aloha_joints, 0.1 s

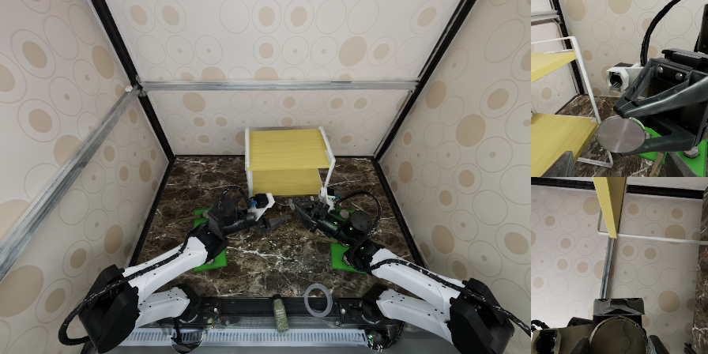R joints 37 60 25 43 -23 86, 247 -46 295, 51 85 12, 14 5 -99, 39. L joints -40 65 36 29 30 11, 238 -1 297, 35 -94 -1, -92 -34 -16, 62. Camera -119 53 876, 64 0 -77, 0 -100 1
[-0.698, 1.143, 0.624, 0.506, 0.520, 0.186, 0.66, 0.645, 1.042, 0.432, 0.752, -0.399, 1.510, 0.41]

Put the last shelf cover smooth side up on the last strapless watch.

[-0.726, 1.193, 0.652, 0.523, 0.487, 0.185, 0.67, 0.645, 1.042, 0.432, 0.751, -0.399, 1.510, 0.37]
